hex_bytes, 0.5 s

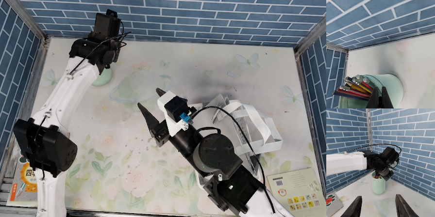R -22 434 178, -65 1 76, 76 0 65, 49. L -212 619 468, -30 68 67, 90 44 -5, 5. Camera 796, 1 94 34, 100 -1 0

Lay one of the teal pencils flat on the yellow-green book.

80080080080080080078A95668F4F3712939726FFF
